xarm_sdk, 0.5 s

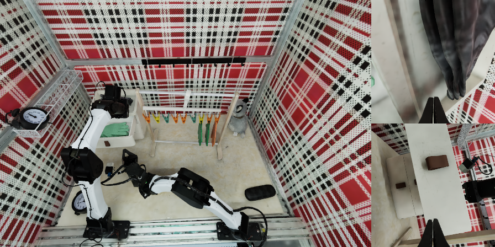R 317 256 171, 84 55 3, 10 -21 97, 0. L 544 285 261, 71 2 -71, 71 -1 71, 0. Camera -122 -62 885, 67 1 -75, 1 -100 0
right.set_servo_cartesian([317.0, 256.5, 171.3, 88.1, -13.3, 123.7])
right.set_gripper_position(0)
left.set_servo_cartesian([544.1, 285.0, 260.7, 135.1, -1.3, 90.7])
left.set_gripper_position(0)

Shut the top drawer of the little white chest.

right.set_servo_cartesian([320.5, 259.9, 178.5, 86.9, -14.3, 123.5])
left.set_servo_cartesian([544.1, 285.0, 260.7, 135.1, -1.3, 90.8])
